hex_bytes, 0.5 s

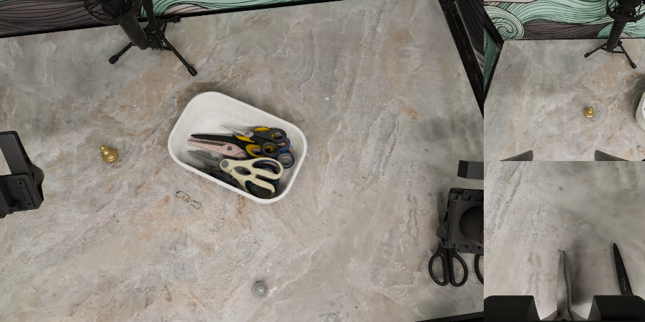R 365 706 108, 1 90 43, 100 3 -7, 14. L -320 519 154, -11 67 74, 99 1 14, 74. Camera 735, 0 94 33, 100 0 0

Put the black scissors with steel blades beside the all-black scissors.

7FE7FC8007EE7F9809FFF800800800800800800005
